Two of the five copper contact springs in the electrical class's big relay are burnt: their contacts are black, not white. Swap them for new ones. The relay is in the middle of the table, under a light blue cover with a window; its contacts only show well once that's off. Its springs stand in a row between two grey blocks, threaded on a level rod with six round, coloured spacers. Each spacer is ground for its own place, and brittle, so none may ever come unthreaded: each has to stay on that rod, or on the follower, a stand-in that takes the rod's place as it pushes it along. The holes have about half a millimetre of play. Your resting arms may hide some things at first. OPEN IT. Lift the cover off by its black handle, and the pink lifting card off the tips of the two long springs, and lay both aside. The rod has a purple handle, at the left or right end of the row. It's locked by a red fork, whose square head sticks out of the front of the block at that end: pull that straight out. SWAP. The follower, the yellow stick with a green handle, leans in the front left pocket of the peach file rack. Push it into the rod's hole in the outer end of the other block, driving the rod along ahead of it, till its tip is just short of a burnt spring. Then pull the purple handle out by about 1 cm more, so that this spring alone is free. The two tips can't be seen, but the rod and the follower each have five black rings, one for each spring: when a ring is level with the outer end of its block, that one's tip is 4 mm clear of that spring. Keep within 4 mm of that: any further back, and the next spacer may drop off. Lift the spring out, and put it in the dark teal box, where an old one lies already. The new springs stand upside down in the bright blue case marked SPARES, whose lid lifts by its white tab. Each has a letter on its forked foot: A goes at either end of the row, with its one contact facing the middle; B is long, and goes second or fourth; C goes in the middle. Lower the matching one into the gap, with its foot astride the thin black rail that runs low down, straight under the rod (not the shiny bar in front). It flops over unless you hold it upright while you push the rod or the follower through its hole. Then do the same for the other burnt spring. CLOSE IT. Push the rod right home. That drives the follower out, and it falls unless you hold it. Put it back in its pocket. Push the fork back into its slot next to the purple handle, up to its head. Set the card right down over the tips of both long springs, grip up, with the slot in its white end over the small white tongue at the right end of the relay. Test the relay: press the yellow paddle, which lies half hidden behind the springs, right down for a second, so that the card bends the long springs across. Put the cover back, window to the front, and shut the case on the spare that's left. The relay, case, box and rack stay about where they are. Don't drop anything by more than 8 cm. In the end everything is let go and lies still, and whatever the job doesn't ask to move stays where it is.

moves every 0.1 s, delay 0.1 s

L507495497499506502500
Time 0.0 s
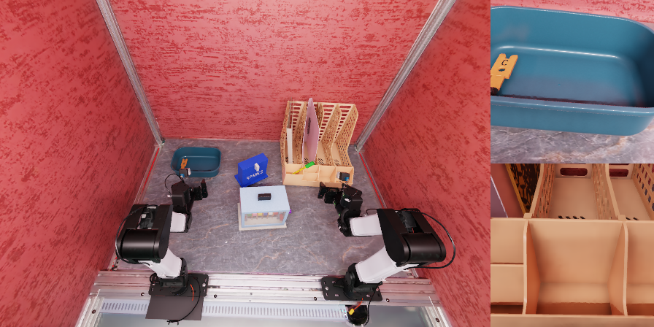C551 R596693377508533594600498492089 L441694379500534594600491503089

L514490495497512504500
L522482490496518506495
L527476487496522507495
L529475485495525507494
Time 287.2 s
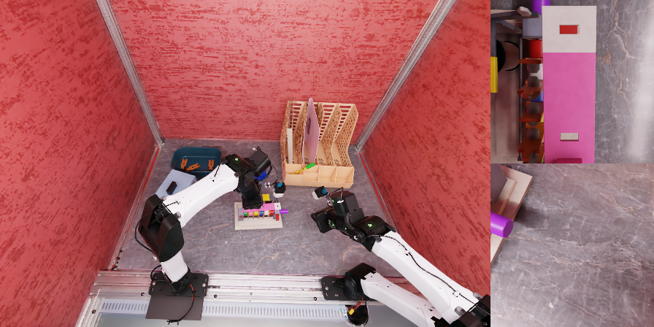C551 R566687336476580556592500540021 L511673339532595502509499400013

L510495518
L507501513
L505507509
L503510507
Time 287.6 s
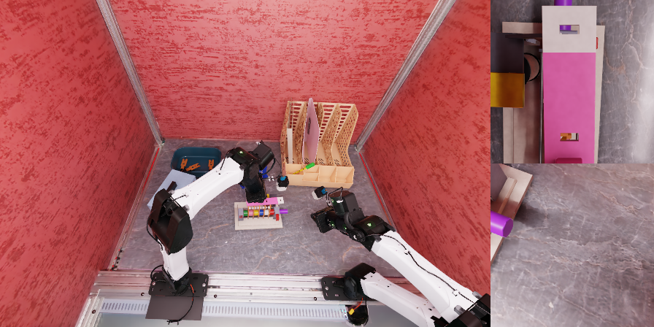C551 R566687336476580555592500540021 L513672343532595502509499400013

L503512507
L503514507
L504516507
L504515508
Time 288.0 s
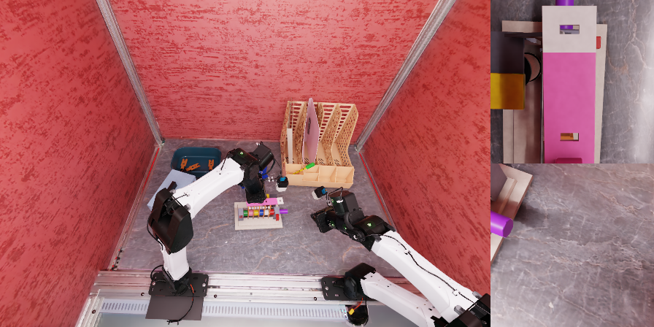C551 R566687336476580555592500540021 L513674344532595502509499400013

L504512507
L503510506
L503507505
L503507505
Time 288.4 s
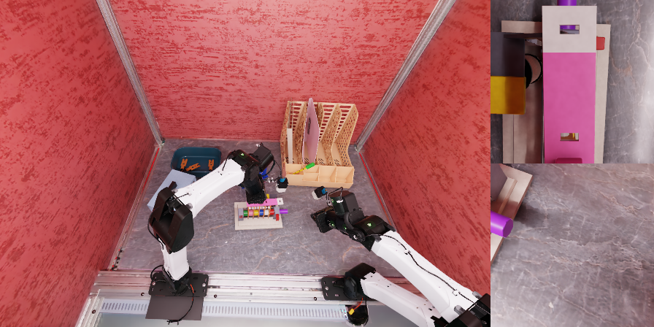C551 R566687336476580555592500540021 L514676344532595502509499400014

L503506505
L503506504
L502505504
L502503502
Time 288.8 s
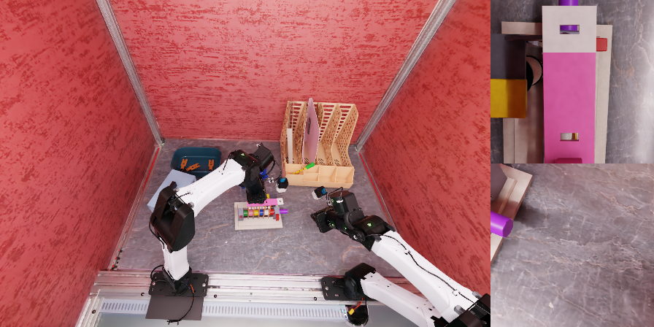C551 R566687336476580555592500540021 L514677345532595501508499400014

hold
hold
hold
hold
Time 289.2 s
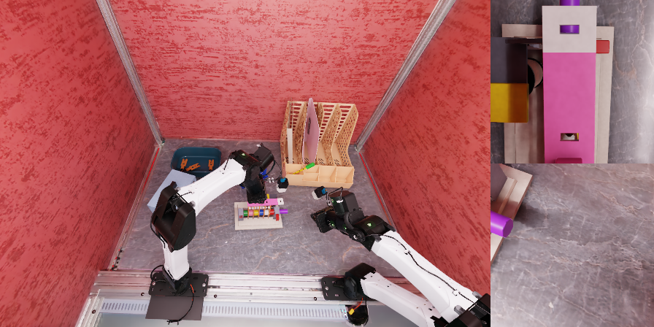C551 R566687336476580555592500540021 L515678346532595501507499400014

hold
L498501500500499501490
L496503500500500502490
L496503500
L496503500
L496503500
L496503500
L496503500
L496503500
L496503500
L497502500
L497502500
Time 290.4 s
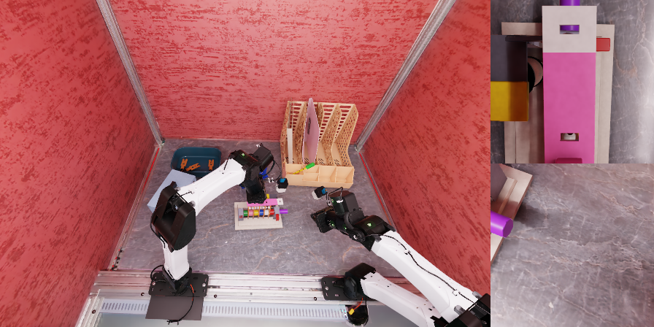C551 R566687336476580555592500540021 L514678346532595501507499400014

L498501500
hold
hold
hold
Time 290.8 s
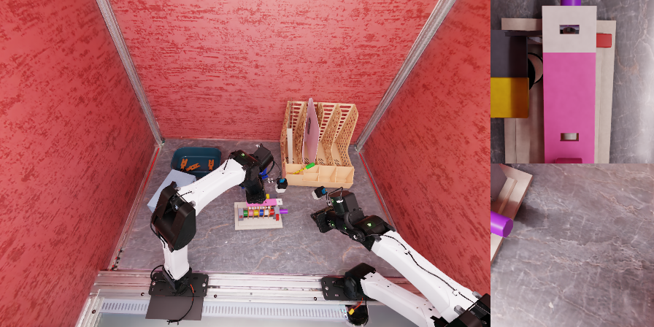C551 R566687336476580555592500540021 L514679346531595501507499400014

hold
hold
L500501500
L500502499501499501490
L500501500
L500500500
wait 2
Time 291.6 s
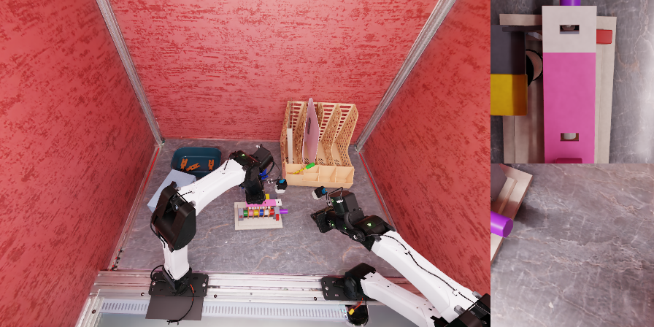C551 R566687336476580555592500540021 L513679346530595501507499400014

L501499499
L502499499502499499490
hold
L500498498
L499495498
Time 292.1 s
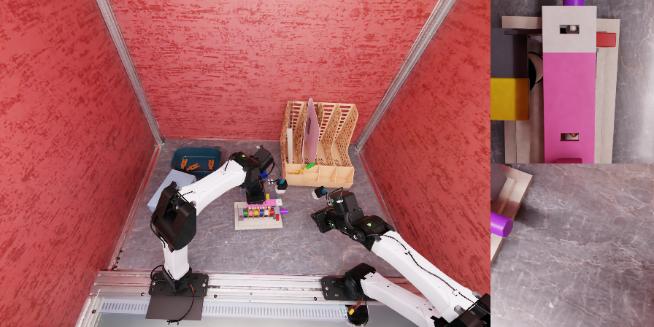C551 R566687336476580555592500540021 L514680346530595502508500400014

L498495498
L499494499
L499494499
L499494499
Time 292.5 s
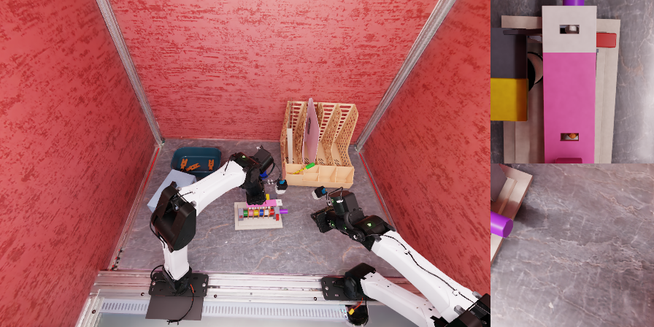C551 R566687336476580555592500540021 L514680346531595503508500400014

L499495500
L500498500
hold
L502501500
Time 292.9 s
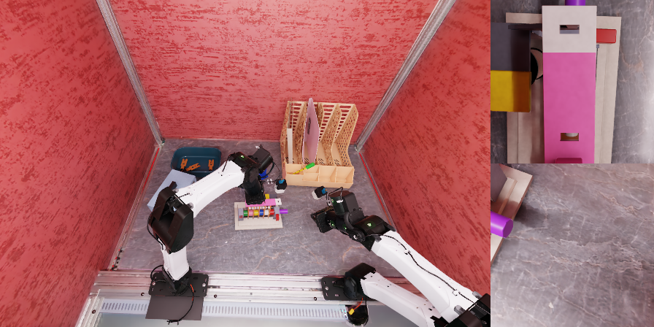C551 R566687336476580555592500540021 L513679345530595504509501400014

L502501500
L503501500
L502501500
L502501500
L502501500
L502501500
L502501500
L502501500
L502501500
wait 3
L501501502
hold
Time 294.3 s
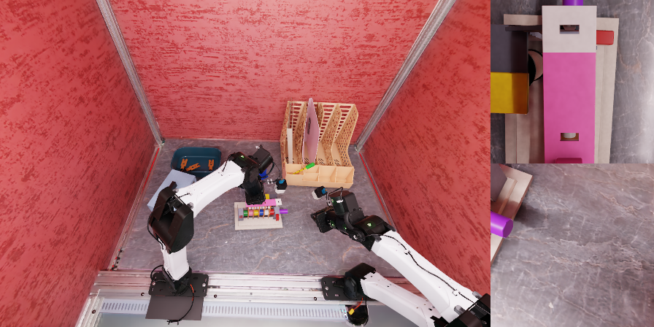C551 R566687336476580555592500540021 L513679345531595503509501400014

hold
hold
hold
hold
hold
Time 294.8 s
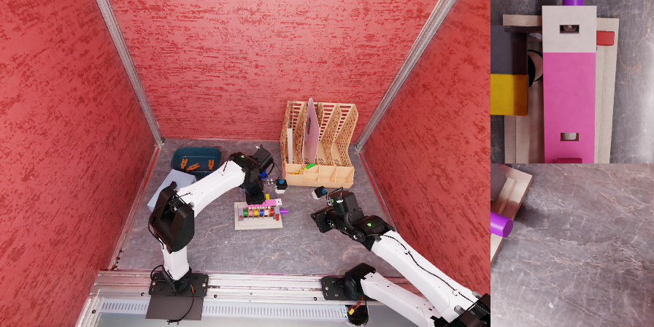C551 R566687336476580555592500540021 L513679345531595503509501400014

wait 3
L500501500
L501503500
L501504500
L500505500
L499505499
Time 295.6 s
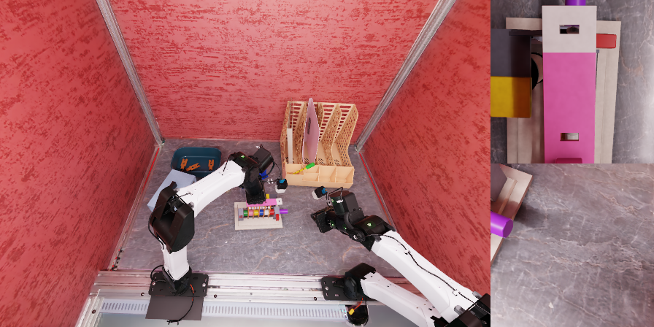C551 R566687336476580555592500540021 L514679346531595504509501400014

L499505498
L498506498
L498506498
L498506498
L498506497
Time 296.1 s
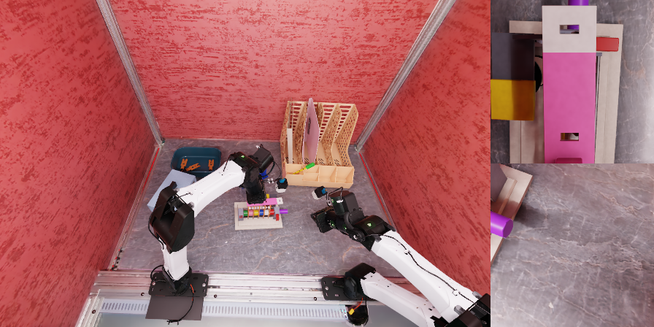C551 R566687336476580555592500540021 L514679346532595505509502400014

L498505497
L498503498
hold
hold
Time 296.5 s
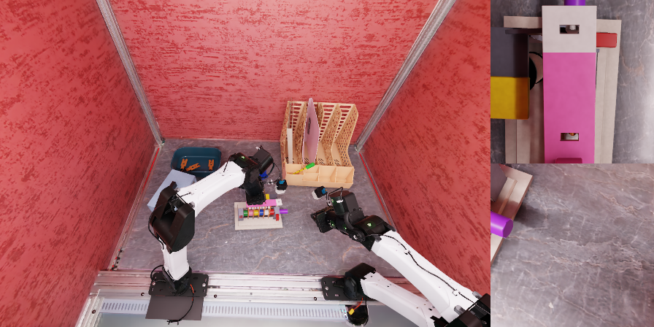C551 R566687336476580555592500540021 L513680346531595504509501400014

hold
L500502500
L500503500
L500504500500501500490
L499505500
L499506500499502501490
L499507500
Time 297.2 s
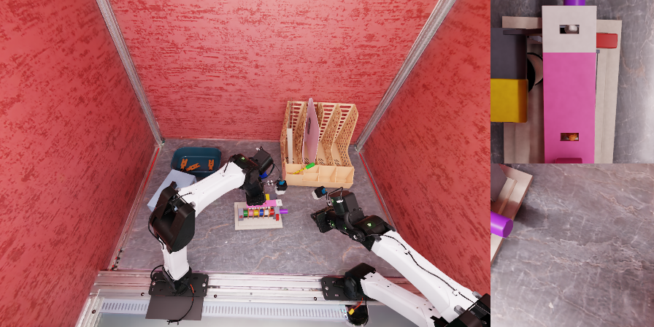C551 R566687336476580555592500540021 L514682346531595503509501400014

L499505500
L499503500
L499502500
L499502500
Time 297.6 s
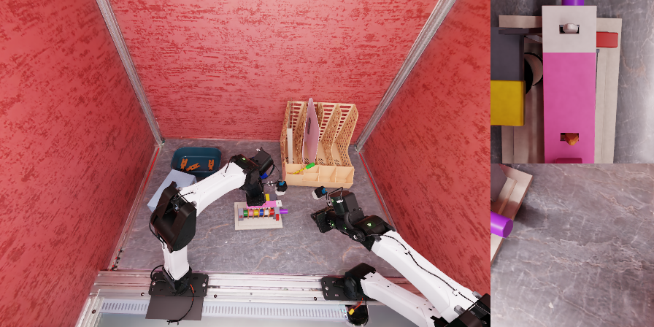C551 R566687336476580555592500540021 L514683346531595503508500400014

L499502500
hold
L499502499
L499502499
L500501498
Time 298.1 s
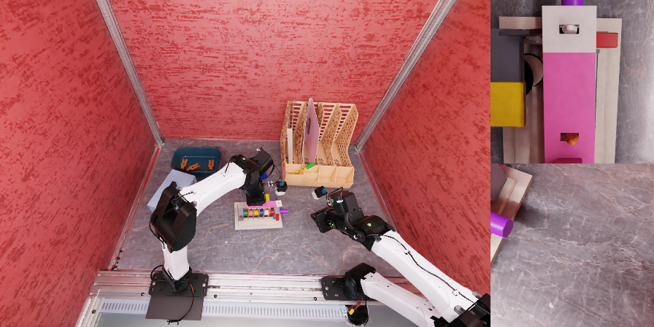C551 R566687336476580555592500540021 L514683346531595503507501400014

L500502498
L499502498
L499501499
L499501499
L499501499
L500500500499500500514
L500499500500500500508
L501497501501500500521
L502492502503500499513
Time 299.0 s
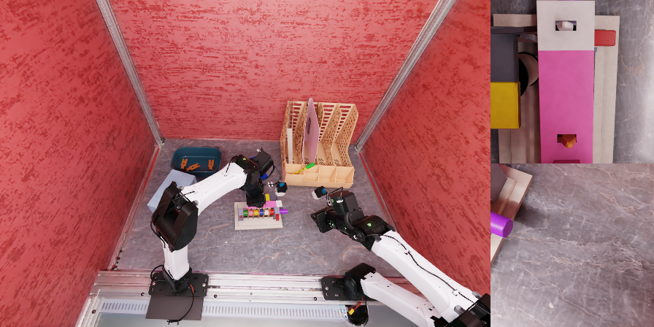C551 R566687336476580555592500540021 L514684345530595501507499400025

R493499500497494497500 L502491503503499499509
R485498501495487495500 L501491504503499499500
R478493505494482493500 L496477503503499498500
R474490504493477492500 L491463502503498497500
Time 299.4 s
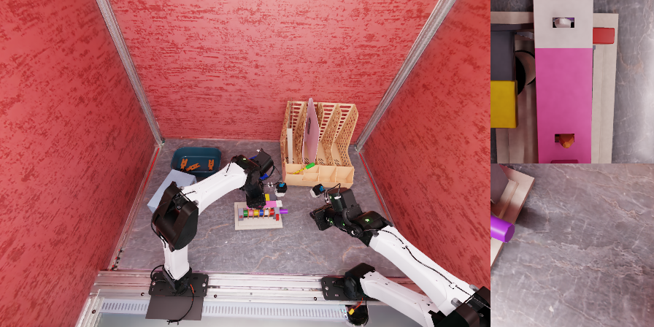C551 R565686338476582553590499543021 L513684345529596501507499400036

R478491500495480494500 L491459502503499497500
R478492500494479494494 L481459501504494495500
R478496498493477493494 L468463498505489493500
R480498498493479493500 L468468496504489493500
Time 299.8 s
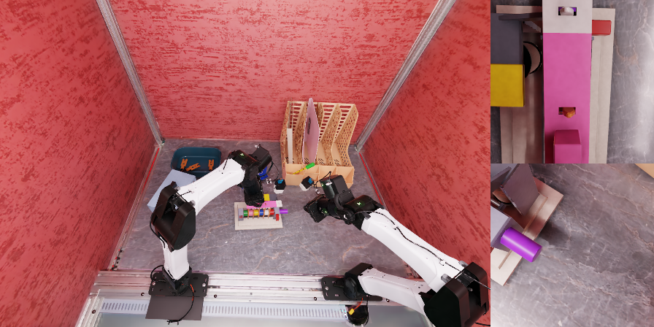C551 R558681343472585545581496558017 L510679345529596501509498400036

R479498497493479493500 L464472496506486492500
R479498496493478493500 L465476499508485490500
R480499497493479493500 L466481500508484491500
R480500497493479493495 L466478503509483490506
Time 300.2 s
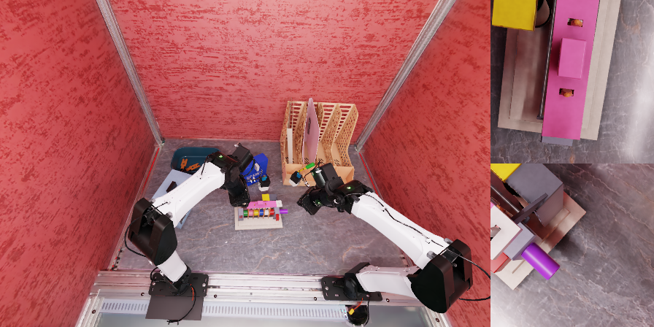C551 R550678347469588536568494573015 L495675342532594507524499403036

R481502495492479493495 L467477504510483489506
R481502495492479493500 L466480503510484490500
R480503495492478493500 L464480502510484491500
R480504494492478492500 L464479503511485491500
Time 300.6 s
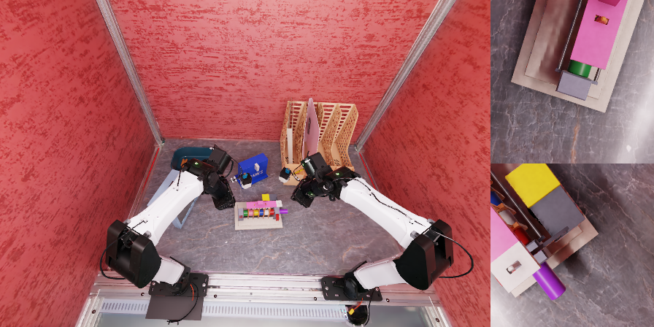C551 R544677351469591528554493584011 L482673342536592517540501408042

R481504494492479492500 L466480503510486492500
R482505494491478492500 L465482501510486492500
R483506493490478492500 L464482499509486492500
R484507492490479492500 L465484498509487493500
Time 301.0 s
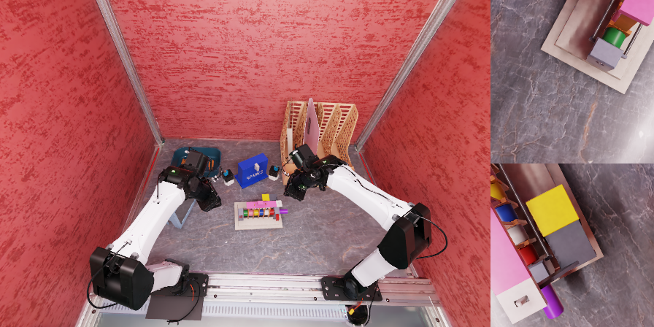C551 R538676354471593520540493591011 L471671342537589526554502416042

R483509491490478492500 L464483498509487494506
R483510491489478492500 L463484496509487494506
R484510491490479492500 L465486495508487494500
R483512492490479492495 L465485495508487494500
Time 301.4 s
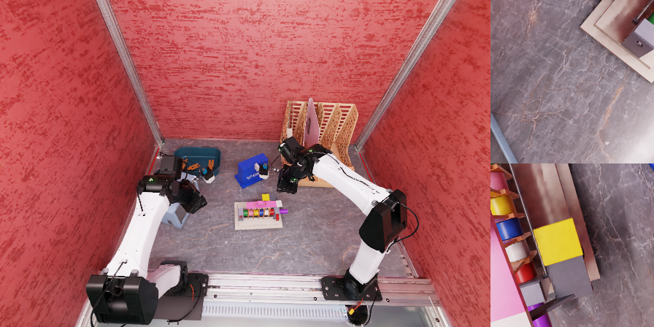C551 R531677358473596512523494597011 L457669341536586536569502428047

R482513493490479492495 L465485496509488494500
R483513494491480492500 L467485498509489495500
R489516490492484493500 L467485499510489495505
R496517485492488494500 L467483501510489495505
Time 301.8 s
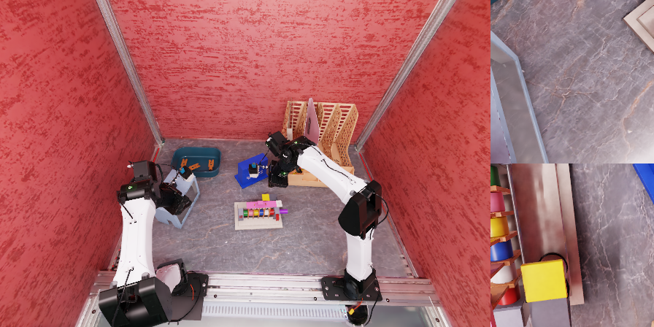C551 R522679363476597506505495600002 L442668341534582547582499443049

R500516484493490494500 L465483502510488496500
R500513487494493496500 L466483502509489497500
R501511488495494496500 L469483503509490497500
R502509488495496496500 L472481503510491499500
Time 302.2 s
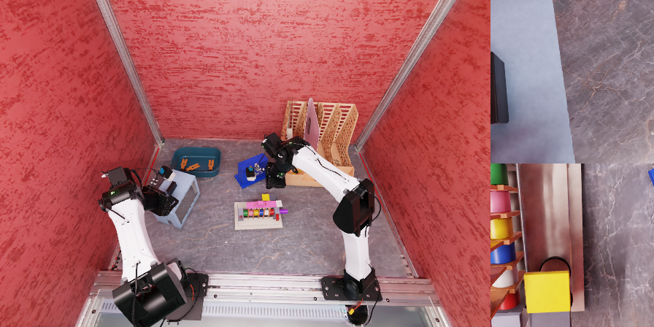C551 R522680362478597504500496600002 L431667340530579554590495456052

R502509488495496497500 L476479504510493500500
R502509488495496497500 L484479504509496502500
R502509488494496496500 L489484508508498503500
R502509488495497497500 L493489509507499503500
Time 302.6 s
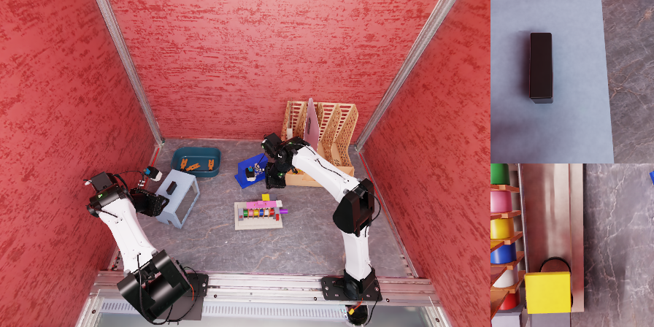C551 R522681362478598503498496600002 L423667340528576558593493465052

R502508491495498497500 L493491510507498504500
R502503494497499499500 L492494510506498504500
R502502496 L493496510505498503500
R501501498 L493497509505497503500
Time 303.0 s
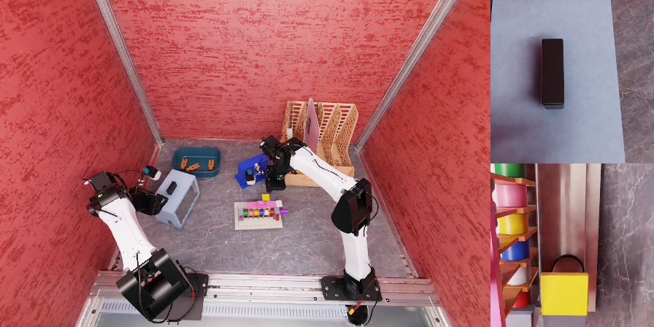C551 R522682360481598499496500600002 L422667342526576560594495465052

L493498509504497503500
L493496508504497503500
L494494507504498503500
L495493505504498503500
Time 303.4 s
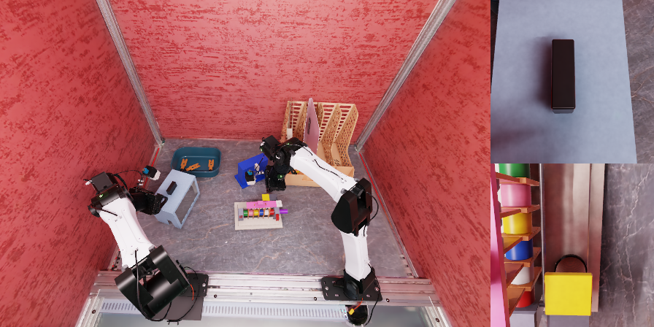C551 R522682359480598499495501600002 L421669344526575561594495467052

L497492504504498503500
L497492503503498503500
L497492503503498503500
L498492502503499503500
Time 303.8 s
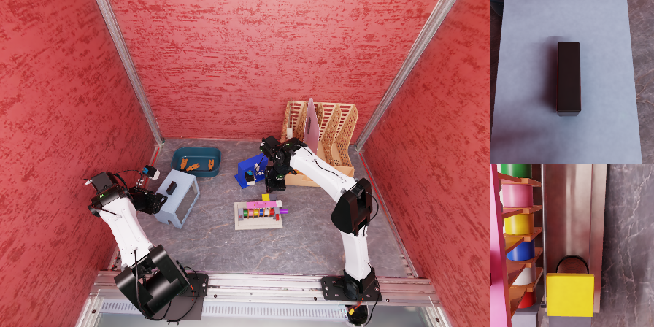C551 R522683359480598498495501600002 L420669344525575561594495467052

L498493501503499503500
L499494501502500503500
L499496501
hold
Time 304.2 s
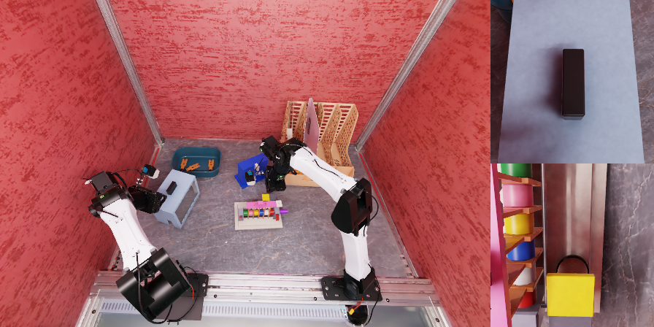C551 R522683359481598498495501600002 L420667344523574563595498468052

hold
hold
hold
hold
hold
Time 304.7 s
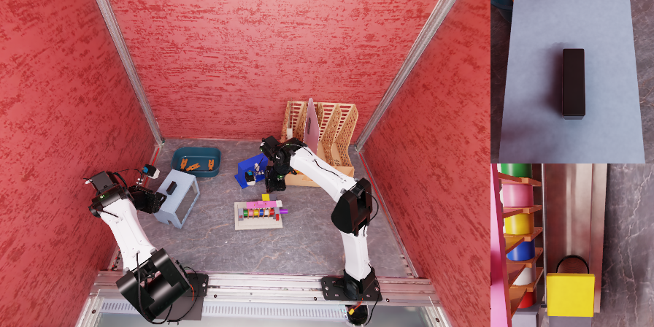C551 R522683359481598498495501600002 L420667344523574563595499468052

hold
hold
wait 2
R499511500501501499500 L501506509500499500500
R498521499 L502511518500497501500
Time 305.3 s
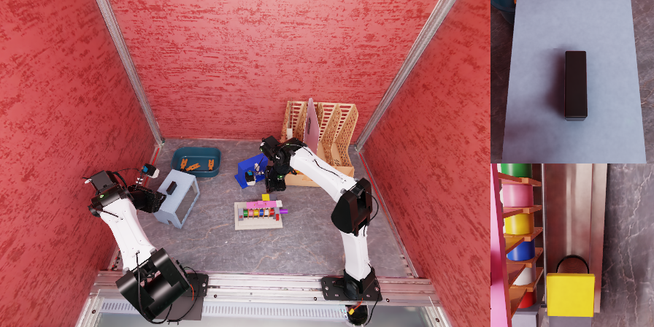C551 R522683359481598498495501600002 L420667345522574563595499468052

R499526498502501499500 L505516526
R496520500504501500500 L506522529499497500500
R493511503506501502500 L504524527499496499495
R493505505507501502500 L501524524500496500495
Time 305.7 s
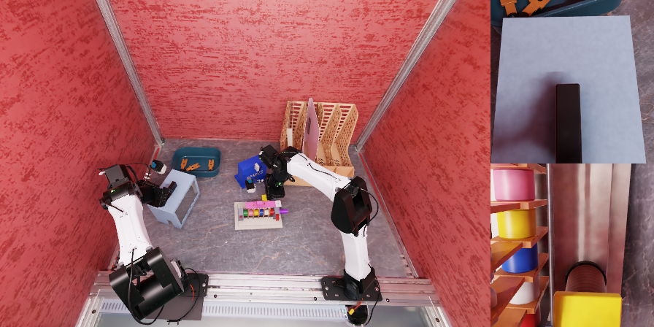C551 R523694357484598494496505600002 L424670352523574563594500466051

R494501504506501502500 L498517515501496500500
R496504503505500501500 L500515512501497500493
R497506503504500501500 L502514510501498499493
R498508502504500501500 L505517509
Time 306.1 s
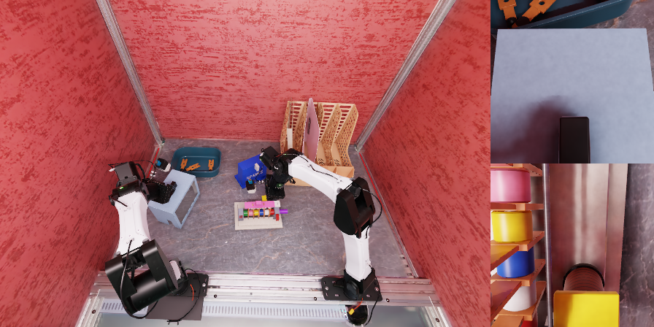C551 R523694357482598497496502600002 L424675357522574563594500467043

R498508502503500500500 L503515505
R499511501 L501511503
R500514501 L499507501
R502516500 L500507500
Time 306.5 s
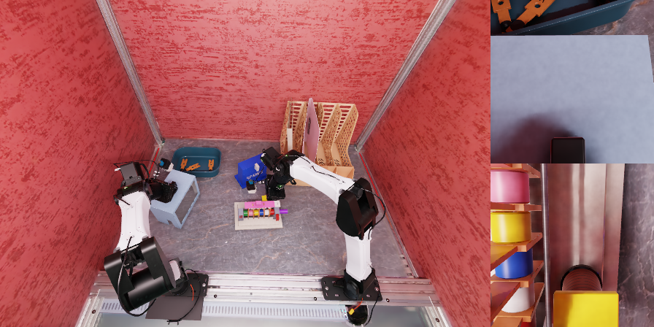C551 R523694357480598499496500600002 L426677359522574564594500467041

R502518500 L500508499
R502518500500500497500 L500508498
R502518500499500496500 L500507498
R502518500499500496500 L500504499
